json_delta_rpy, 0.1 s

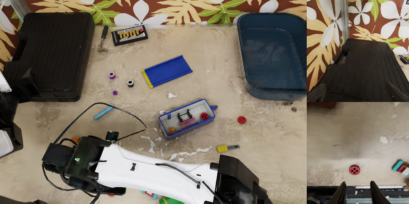R 115 161 64, -1 2 -100, -4 -100 -2, 38. L 403 467 149, 97 17 -17, 18 -98 5, 93. Camera 18 24 703, 47 5 -88, 3 -100 -4

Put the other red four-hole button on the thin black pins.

{"right": {"position": {"x": -1.9, "y": 1.9, "z": -2.1}, "grip": 0.42}}
